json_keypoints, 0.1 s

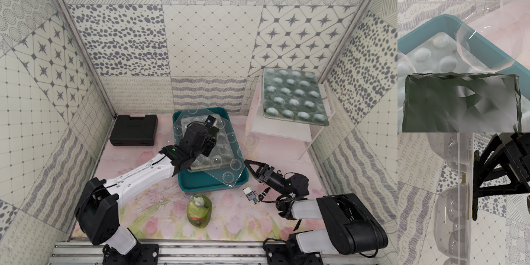R 282 -140 210, 57 81 13, -40 13 91, 4. L 382 19 253, 80 -37 -48, -49 -85 -16, 51. Camera -119 55 884, 64 0 -77, 0 -100 0
{"right": {"points": [213.4, -236.8, 193.5, 286.6, -141.2, 198.9, 277.3, -138.1, 220.4]}, "left": {"points": [286.2, 63.0, 309.9, 364.5, -11.4, 246.7, 399.4, 49.3, 258.4]}}

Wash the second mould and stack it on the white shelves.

{"right": {"points": [213.2, -235.5, 196.8, 284.1, -138.5, 206.0, 275.7, -136.2, 224.0]}, "left": {"points": [283.8, 48.5, 320.9, 361.2, -25.2, 256.9, 394.8, 31.3, 267.2]}}
